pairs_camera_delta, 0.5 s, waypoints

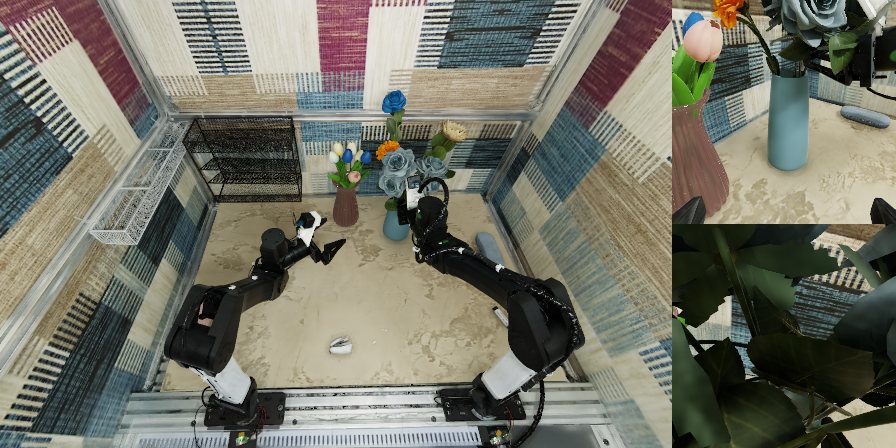R 218 -86 850, -6 -65 75, 98 -19 -9, 43. L -11 21 821, 82 -44 36, 57 62 -54, 90. Camera 870, -2 -62 -78

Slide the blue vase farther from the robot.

R: position x=+5 y=+72 z=-89 rotation rx=+0.9 ry=-0.4 rz=+0.7 grip=+1 | L: position x=+0 y=+0 z=+0 grip=+1
